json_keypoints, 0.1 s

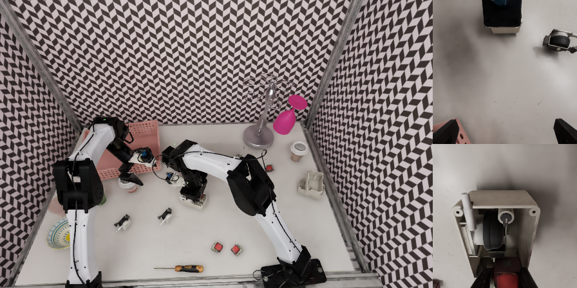R 296 -30 59, -8 -14 -99, 88 -47 -1, 28. L 397 157 100, -29 -53 -79, -88 48 0, 88. Camera -147 -36 874, 64 -9 -76, -14 -99 0
{"right": {"points": [305.9, -13.9, 177.8, 275.1, -19.0, 59.4, 317.7, -41.9, 59.2]}, "left": {"points": [431.7, 221.6, 195.0, 349.8, 183.3, 99.4, 444.3, 131.6, 99.9]}}

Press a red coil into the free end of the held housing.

{"right": {"points": [305.0, -15.0, 172.6, 286.0, -27.3, 54.3, 303.7, -36.8, 54.2]}, "left": {"points": [431.5, 221.6, 195.0, 349.7, 183.3, 99.3, 444.5, 131.5, 100.0]}}
